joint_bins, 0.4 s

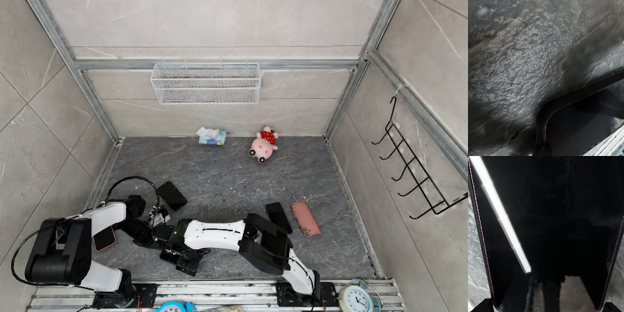R joints 75 122 91 -60 0 3, 109 79 25, -1 -2 -100, 94 -33 0, 72. L joints -2 86 37 -54 31 22, 158 215 19, -22 -51 -83, -27 -79 55, 1. Camera -117 -57 888, 64 -1 -77, -1 -100 0

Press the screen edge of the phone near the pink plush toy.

128 129 130 126 127 127 200 131 122 130 124 128 126 31
